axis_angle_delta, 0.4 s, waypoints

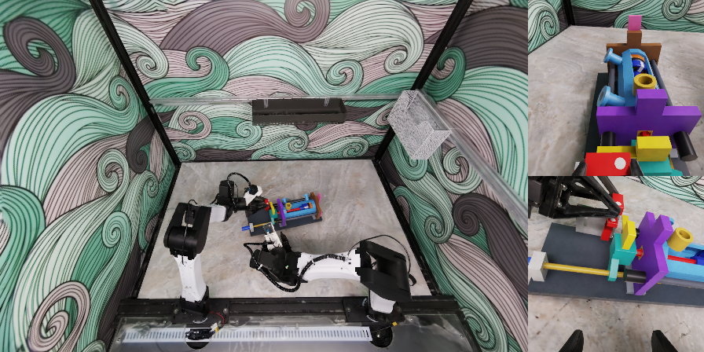R 238 32 107, 88 5 -48, 20 -94 27, 48. L 395 72 106, 20 -94 -26, -98 -21 0, 29. Camera -114 61 905, 64 1 -77, -1 -100 -2

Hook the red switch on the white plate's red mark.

right rotation: 0.48 -0.80 -0.36 0.1; gripper: 5.0
left position: 0.2 0.3 0.0; rotation: -0.73 -0.51 0.45 0.9; gripper: 0.0
